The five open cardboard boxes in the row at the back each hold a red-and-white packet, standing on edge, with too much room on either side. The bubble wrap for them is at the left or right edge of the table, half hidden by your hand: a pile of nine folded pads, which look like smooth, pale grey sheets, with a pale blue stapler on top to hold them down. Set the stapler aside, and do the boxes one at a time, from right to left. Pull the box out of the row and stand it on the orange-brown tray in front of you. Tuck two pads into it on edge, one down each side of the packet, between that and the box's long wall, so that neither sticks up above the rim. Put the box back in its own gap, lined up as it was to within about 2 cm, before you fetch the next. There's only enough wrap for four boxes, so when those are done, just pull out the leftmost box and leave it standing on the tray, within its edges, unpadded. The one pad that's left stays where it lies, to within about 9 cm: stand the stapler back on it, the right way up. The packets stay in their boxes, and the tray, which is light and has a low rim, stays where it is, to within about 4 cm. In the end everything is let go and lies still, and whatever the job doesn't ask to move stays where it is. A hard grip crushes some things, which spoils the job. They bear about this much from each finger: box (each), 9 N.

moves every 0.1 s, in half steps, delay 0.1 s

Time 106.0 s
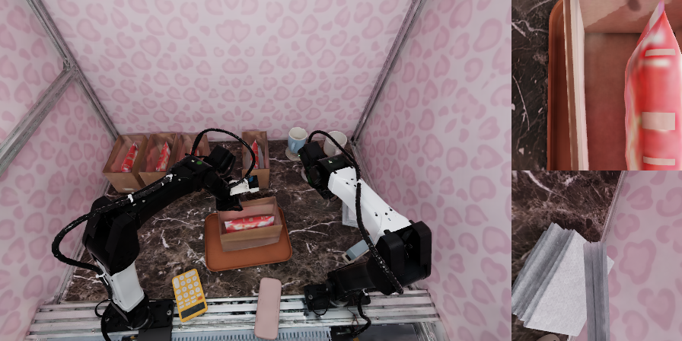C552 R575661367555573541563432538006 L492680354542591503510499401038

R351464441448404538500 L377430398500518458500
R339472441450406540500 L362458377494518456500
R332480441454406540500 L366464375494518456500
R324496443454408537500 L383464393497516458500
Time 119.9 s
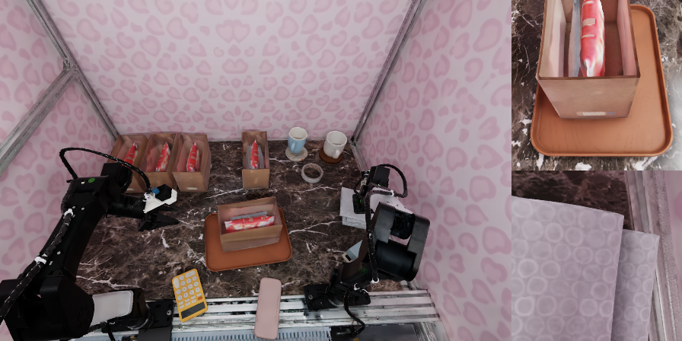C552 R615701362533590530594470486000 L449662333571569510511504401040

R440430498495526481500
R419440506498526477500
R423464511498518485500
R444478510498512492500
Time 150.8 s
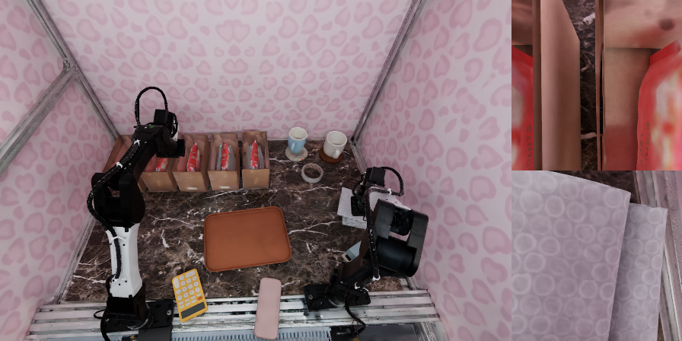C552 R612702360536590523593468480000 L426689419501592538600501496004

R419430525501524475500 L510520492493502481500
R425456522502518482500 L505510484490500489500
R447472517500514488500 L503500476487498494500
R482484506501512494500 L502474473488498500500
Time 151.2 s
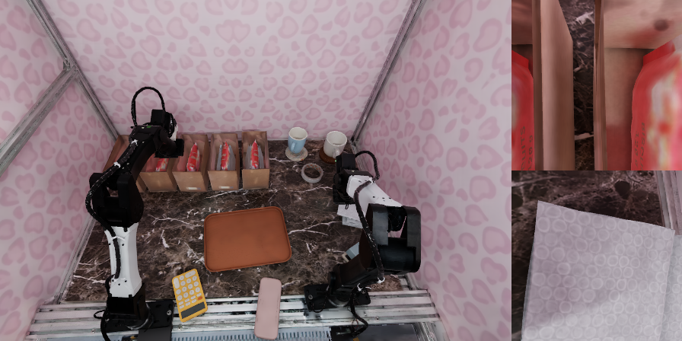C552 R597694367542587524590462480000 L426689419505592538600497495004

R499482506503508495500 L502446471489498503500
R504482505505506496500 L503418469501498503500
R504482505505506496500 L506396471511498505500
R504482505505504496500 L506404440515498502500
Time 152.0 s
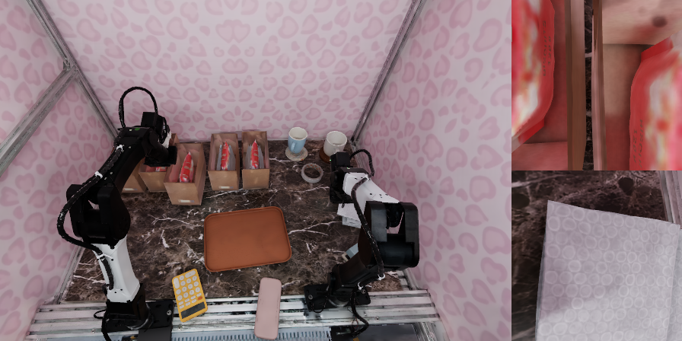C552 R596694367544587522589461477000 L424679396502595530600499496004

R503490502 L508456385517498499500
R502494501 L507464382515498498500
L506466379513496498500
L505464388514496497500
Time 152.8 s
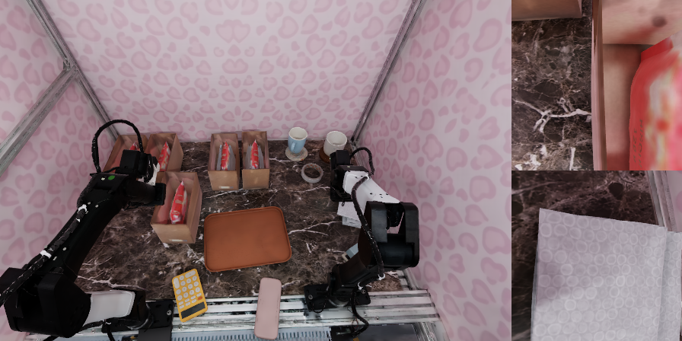C552 R597692367546586522588460476000 L426674356503594534600499495004

L503486495508496498500
L503486502508496498500
L503486502508498498500
L503486502508498498500
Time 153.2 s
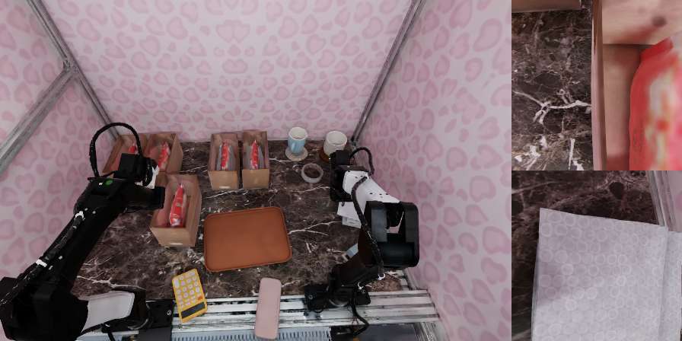C552 R597692367546586522588460476000 L425674355503594534600498495004

L505486503508498498500
L504486505508498498500
L503486507508498498500
L500492507
L500496507
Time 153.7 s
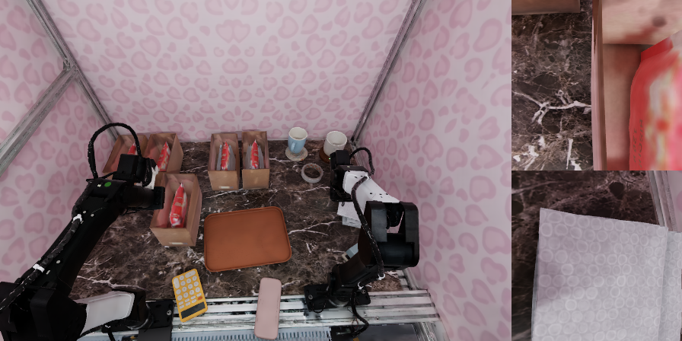C552 R597692367546586522588460476000 L426672355504593536600498496004

L500498504
hold
hold
hold
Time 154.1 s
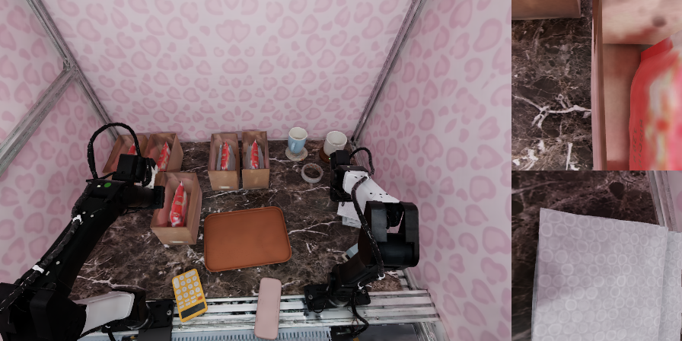C552 R597692367546586522588460476000 L426672355504593537600498496004

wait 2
R509496496499506486540 L516500501500512500500
R520492491496514472540 L529500502500524500500
R518488490489520446539 L562500503500546500500
R515486491483524428515 L589500503501566498500
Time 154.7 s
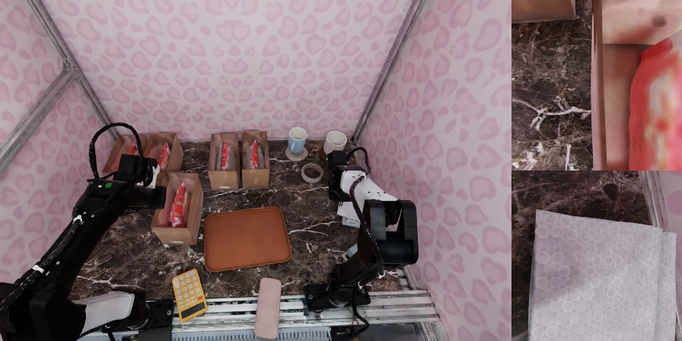C552 R596692367552583520585453475042 L428672355505593538600499491004

R500492504480520417508 L620502503499582497500
R493494512481518413500 L637500507499590497500
R495516511483514428500 L646496508500592496500
R499532509489510446500 L648490507501594494500
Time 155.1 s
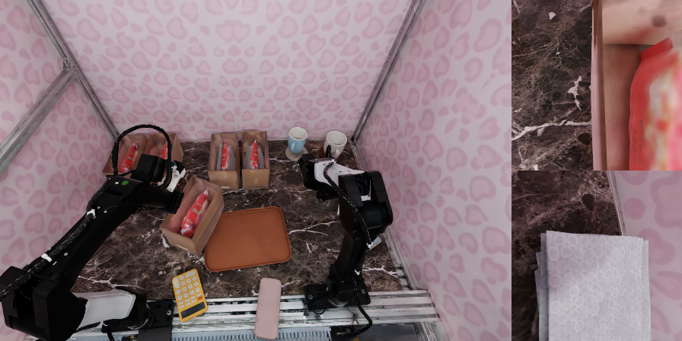C552 R589695374581559508559422478053 L448675354518594530586499450004

R511536497492506464500 L650490501501594494500
R512534496496502476500 L651492495499594494500
R523516493498498485500 L653496484496594495500
R532504494499496490500 L653498477495594497500
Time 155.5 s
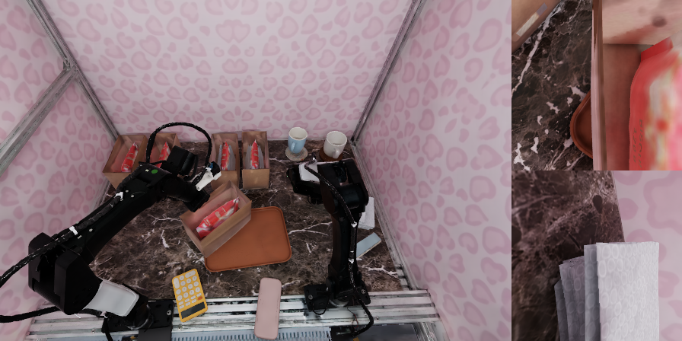C552 R589701375587549504549415480053 L469674355529593522560500420004

R550498484498496492500 L647504475496588495500
R562490475495498492500 L641510477496580495500
R566480470495500492500 L607530483496558495500
R560472471495500492500 L576546488496540495500
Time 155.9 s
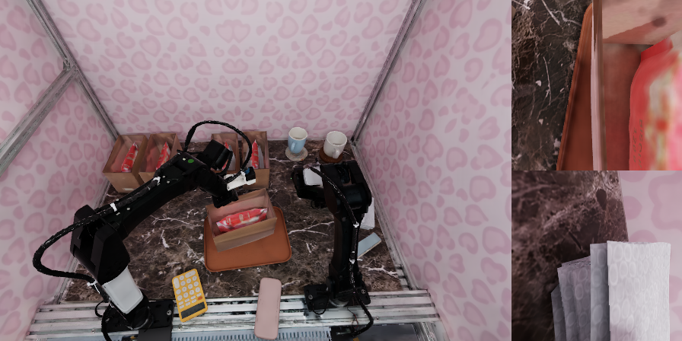C552 R594704372587549505548414482053 L493675354537592511523503403004

R541462471494500491500 L536558487493522496500
R527452472491500492500 L519560488492512498500
R517442480493500493500 L507560485489508498500
R514438481493500493500 L505556484487506499500
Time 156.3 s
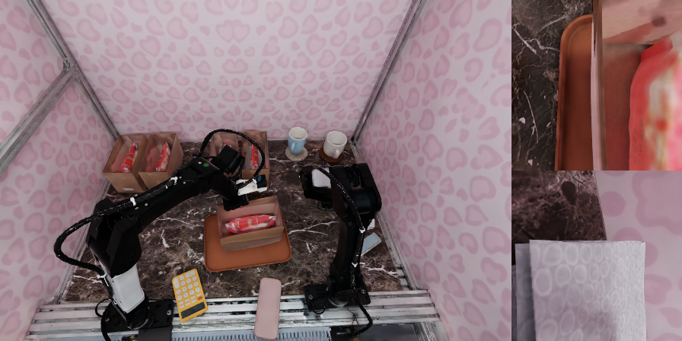C552 R599701370587548504548414482053 L499681353538592508513504401004

R514446485495500492460 L504548486487506499500
R513456487497500493460 L503546483487506499500
R514464485495500492472 L503538480486506501500
R513466482493502493492 L498536477485506502500
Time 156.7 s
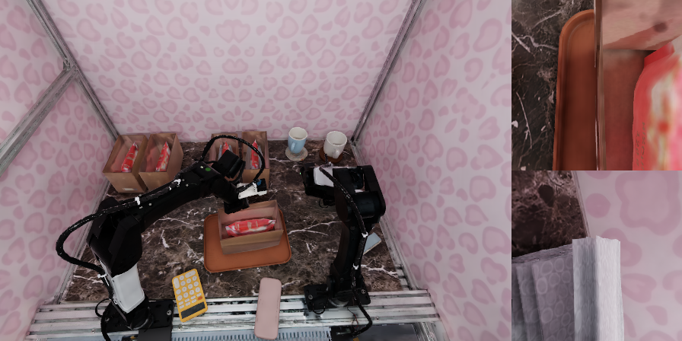C552 R599696370588548504548414482011 L499685353539592508512504401004

R513456480490500494500 L496532476483506504532
R512446477487500494500 L495532478485506505532
R506424475482496498500 L481524467480506509516
R500408477479492504500 L467516458477508511500
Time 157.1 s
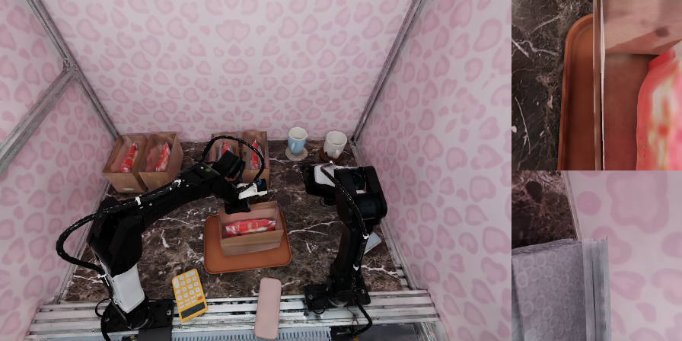C552 R599691370588547503547413485006 L500685353540591508512504401035

R466402467469470521506 L454486457477510511500
R435408453457450535500 L445452459479510508500
R402416437447430545500 L433418461489512491505
R387428428441420550500 L424400456496514476500
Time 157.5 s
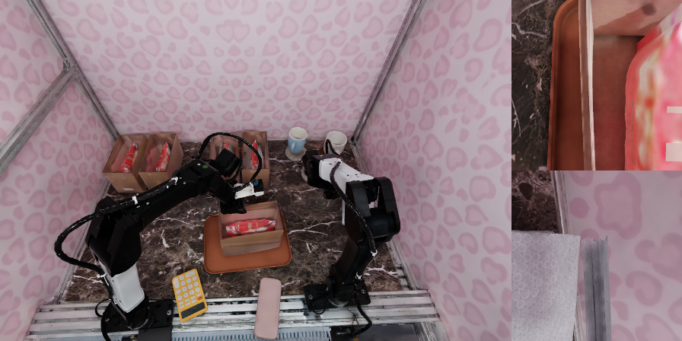C552 R591675369579560516560420502006 L494681352539592504510500401037

R383438423438416551500 L394416425498516466500
R382438420438416551500 L374446399495520459500
R380438421442416551500 L361474379490520459500
R377440417444416552500 L365476379490520456500
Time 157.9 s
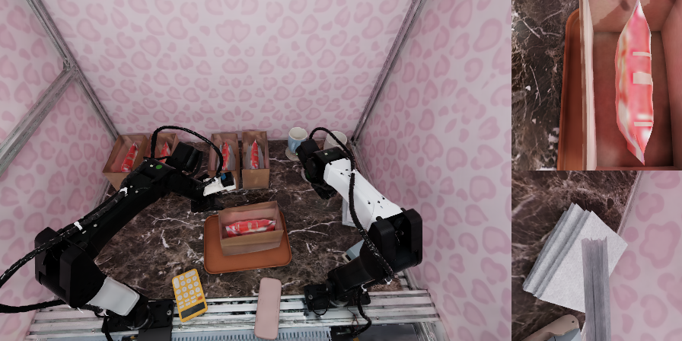C552 R572663364550581529568442545006 L473666343556582510510506401040

R370446417446416554500 L383478393492518460500
R364452416450416554500 L398482402491514461500
R353464414453416553500 L431492425489512472500
R345476416453416553500 L455500444486508477500
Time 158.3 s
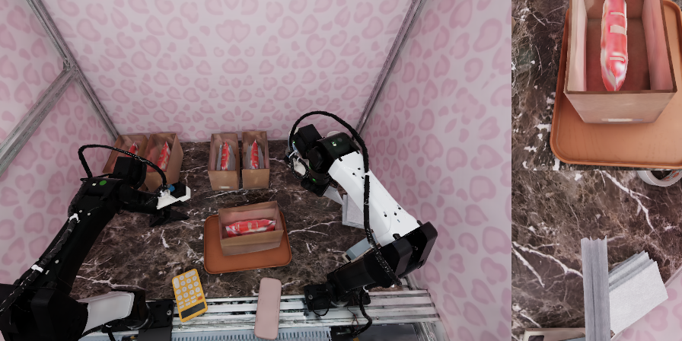C552 R550653359514595528554469578006 L451662335566573516514510401040

R337492418452416551500 L486502458484508483500
R334496419454418552500 L501504468484506488500
R337498418457420551500 L508506472481504488500
R340496416460422550500 L510506473480502490500
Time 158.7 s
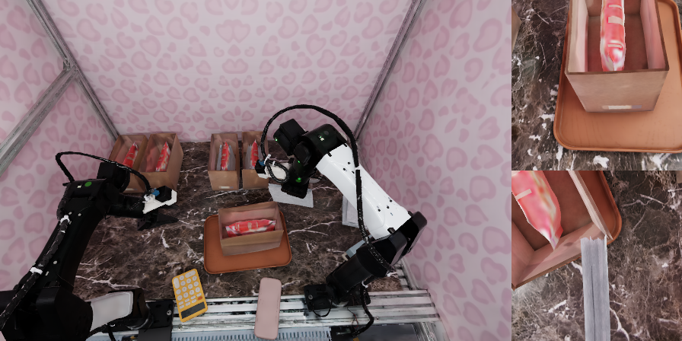C552 R523653352483598509521495598006 L448661334568571517511513401040

R362496427464432543500 L510506473479502489500
R381496438468440537500 L510506473479502489500
R417496459477458526500 L510506473479502489500
R447498472483472516500 L510506473479502489500
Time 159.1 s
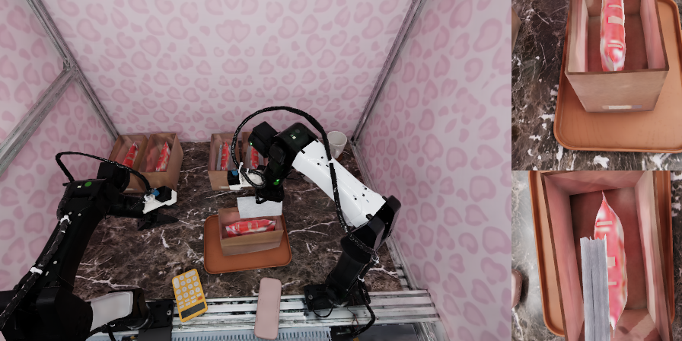C552 R501655345468594488490510599006 L449661334568571517511512401040

R474498477489484510500 L509508475480502490500
R489496479491490506500 L505506480484502492500
R495496481491494506500 L502504485489500495500
R497496482492494505500 L501500491
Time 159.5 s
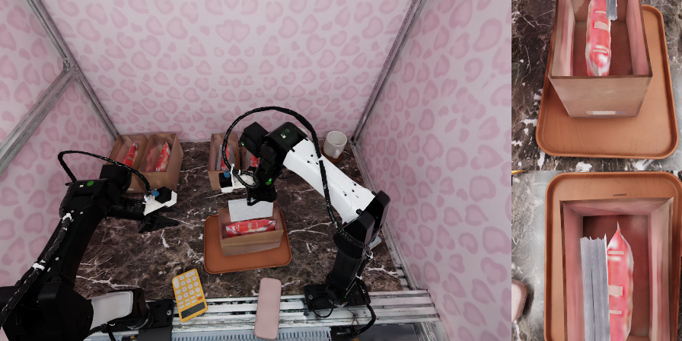C552 R498655344467593485486511598006 L450662331571570511511505401040

R499496483492496505500 L500500496
R499496483492496505500
R499498486493496503500
R501500487494498501500
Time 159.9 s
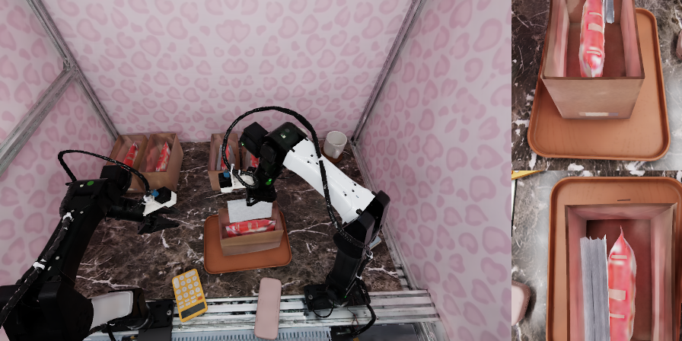C552 R497654343465592483484512598006 L450662330572569510511503401040

R504500490
R504502493
R505502496
R504500498
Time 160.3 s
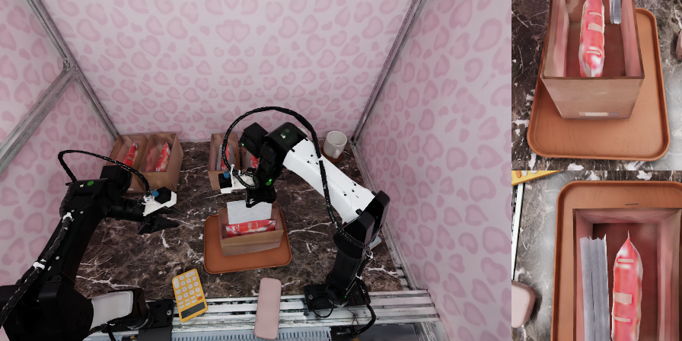C552 R497655342465592481483514598006 L450662330572569510511502401040

hold
hold
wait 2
R492506509504502505500
R482516517509506508500
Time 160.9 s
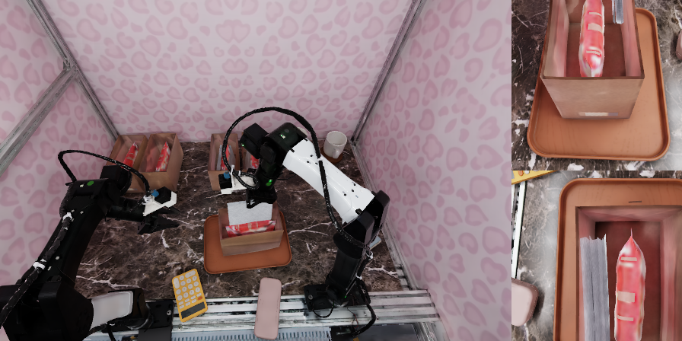C552 R498655342466592481483514598006 L450662330572569510511502401040

R481542516510508511500
R478560517512510512500
R481572516510508511500
R478574520510506511500
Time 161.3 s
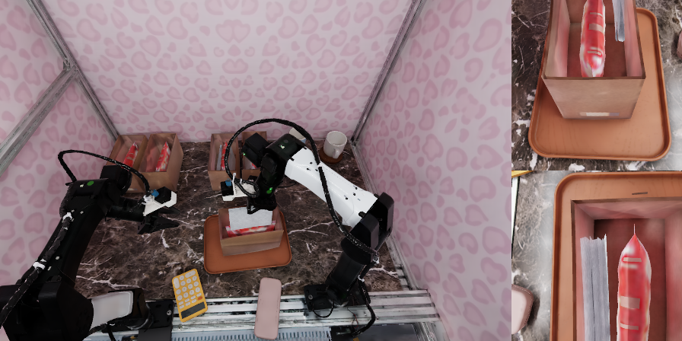C552 R498663340465592482485514598006 L450662331572569510511503401040

R477572521509506508500
R480572518509504508500
R482564517509504508500
R483560516509504508500
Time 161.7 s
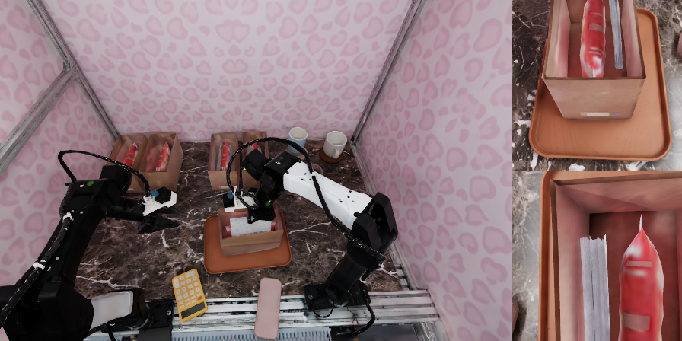C552 R498679339465592481486514598006 L450662331572569510511503401040

R483556516507504507500
R487556513507504507500
R493550507502504504500
R499542502500504500500
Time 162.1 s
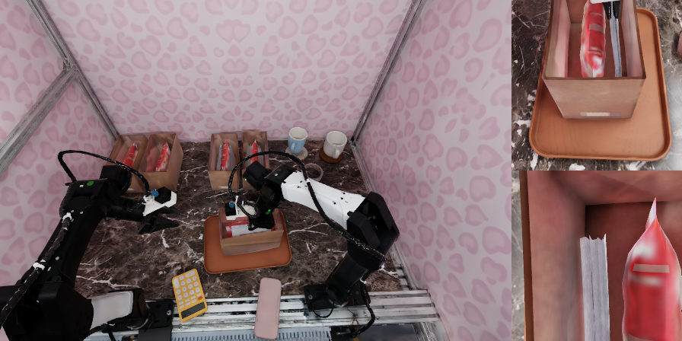C552 R499688339465592481486514598006 L450662331572569510511503401040

R494522506
R493510507
R492506509
R493504507
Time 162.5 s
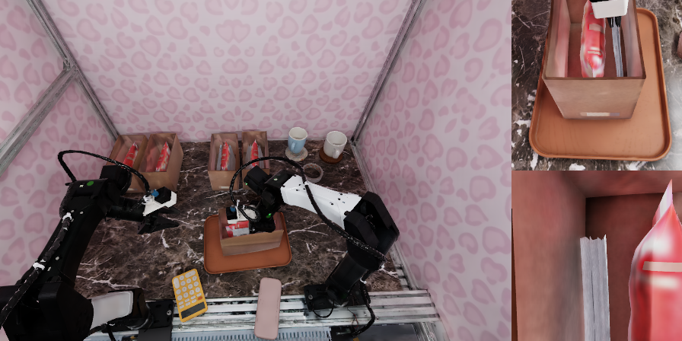C552 R499691338465592481486515598006 L450662331572569510511503401040

R493504507
R494504506
R495506504
R498506503
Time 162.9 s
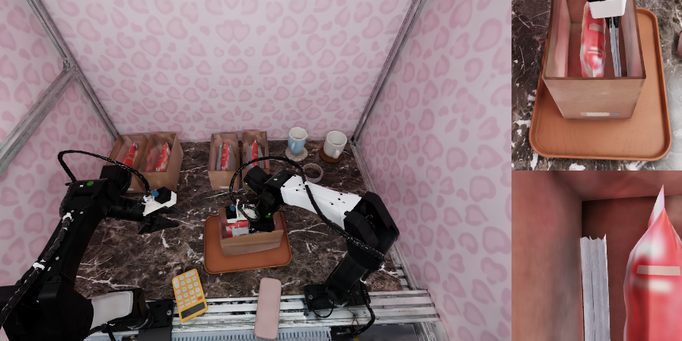C552 R499691339465592482487514598006 L450662331572569510511503401040

R499506502
R499504502
R500504500
R502504501
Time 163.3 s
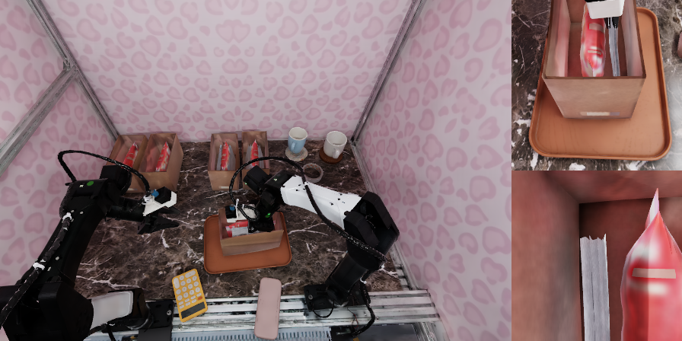C552 R498692339464592483487514598006 L450662331571569510511503401040

R502504501
hold
hold
hold
hold
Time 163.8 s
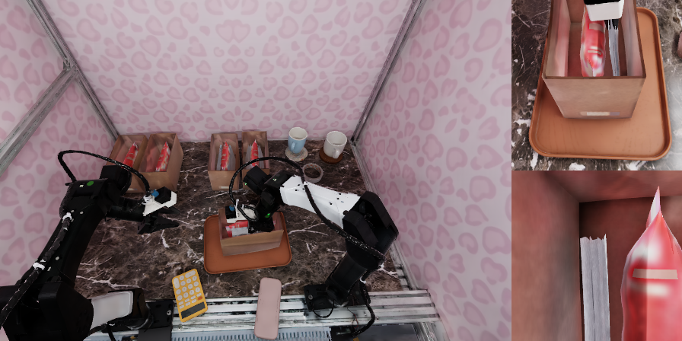C552 R498692339464592482488514598006 L450662331571569510511503401040

R500500500502500501514
R500500500500500500508
hold
hold
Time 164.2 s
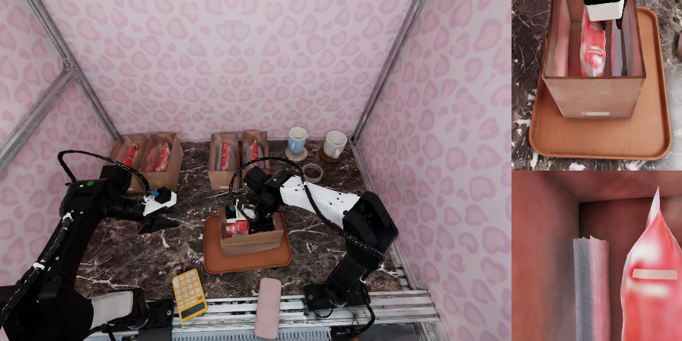C552 R498692339464592482488514598014 L450662331571569510511503401040

hold
hold
hold
hold
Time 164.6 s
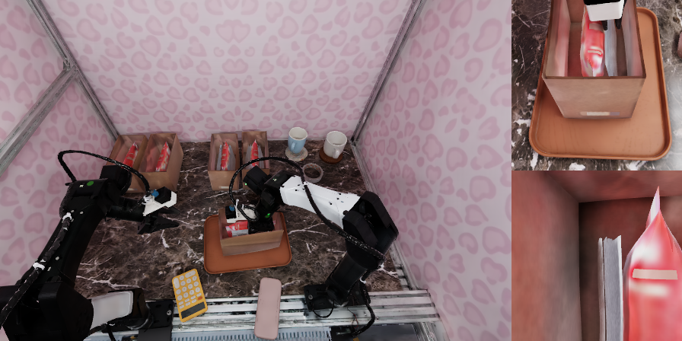C552 R498692339464592482488514598014 L450662331571569510511503401040

hold
R505490496498500496500
R509480489494500491500
R512448488492502490500
R511418493495502490500
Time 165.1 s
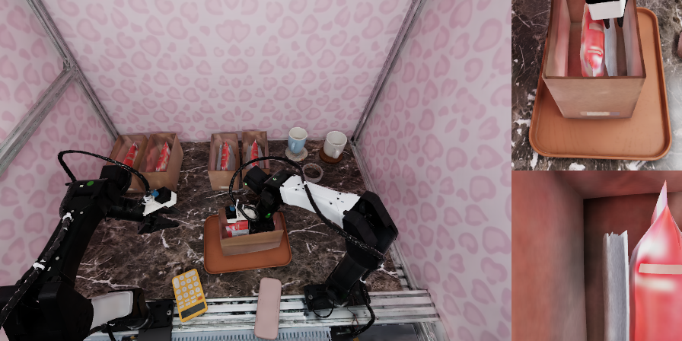C552 R499691338466592481488516598014 L450662331571569510511503401040

R530402512503518488500
R553402525507534485500
R602432544514560481485
R638450562521580478485
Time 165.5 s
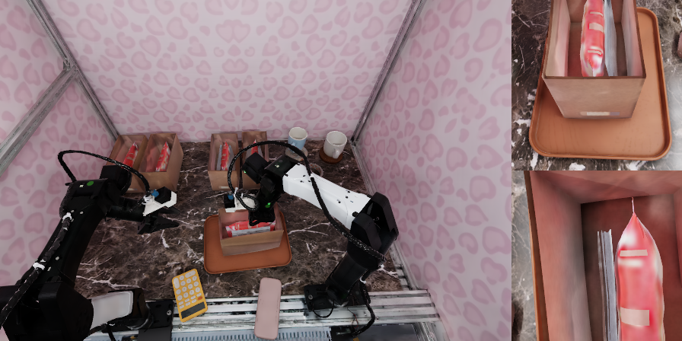C552 R502678342468594485496514599008 L450662331571569510511503401040

R662464569525590475500
R667478565521592473500
R662490565521594473500
R663494567523596474500
